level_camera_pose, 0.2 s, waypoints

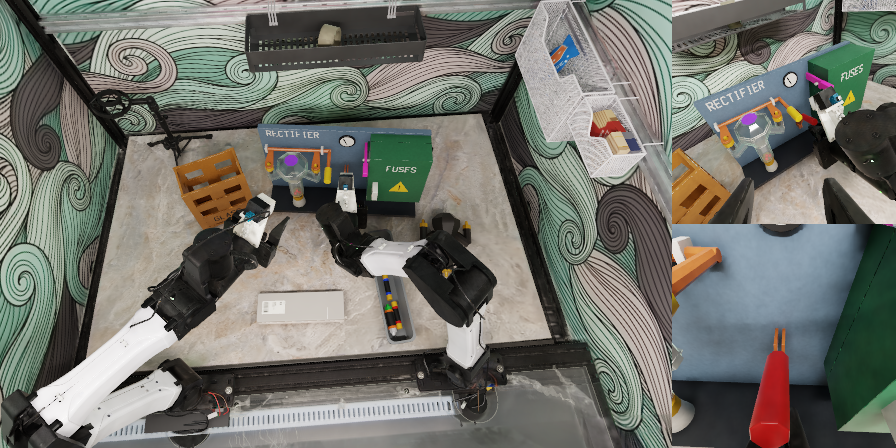R 17 875 531, 5 33 94, 100 -1 -5, 5. L -129 699 378, 47 27 84, 83 17 -52, 49. Camera 992, -1 89 46, 100 1 0
R504719383505533594600499495005 L468675344547527584583517448049

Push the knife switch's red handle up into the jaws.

R504710389499529596600500501005 L468674344548527584583517447050
